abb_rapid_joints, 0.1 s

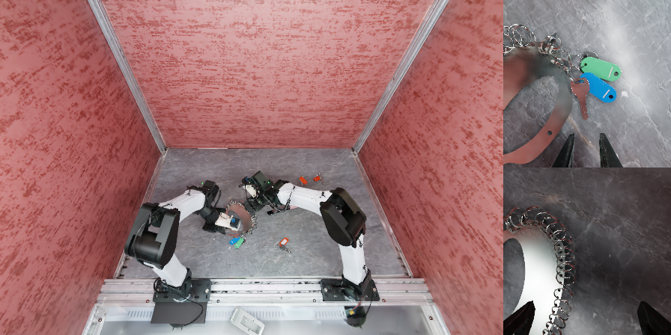R joints 45 118 84 -28 -1 2, 348 41 58, 32 32 -89, 69 -73 -1, 91. L joints -15 94 52 -51 27 95, 220 168 51, -16 -41 -90, -94 34 1, 21. Camera -121 66 883, 63 -1 -77, -1 -100 1
T_ROB_R: MoveAbsJ [44.8,118.0,83.6,-28.0,-1.0,2.0], vmax, fine, tool0;
T_ROB_R: g_MoveTo 90.7;
T_ROB_L: MoveAbsJ [-14.7,94.0,51.8,-50.5,26.7,95.1], vmax, fine, tool0;
T_ROB_L: g_MoveTo 20.9;

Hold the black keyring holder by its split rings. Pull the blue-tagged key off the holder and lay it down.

T_ROB_R: MoveAbsJ [47.9,119.1,84.4,-26.4,1.0,4.3], vmax, fine, tool0;
T_ROB_R: g_MoveTo 92.1;
T_ROB_L: g_MoveTo 20.0;
